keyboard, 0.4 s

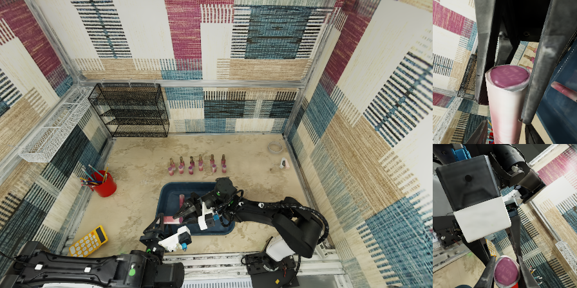R -116 647 229, -83 -7 -55, -30 -79 54, 24. L -171 671 235, 5 17 98, 38 91 -18, 42. Camera 911, 1 75 66, 100 -2 0

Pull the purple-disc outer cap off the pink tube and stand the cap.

R> x24 L> a1 r1 x42
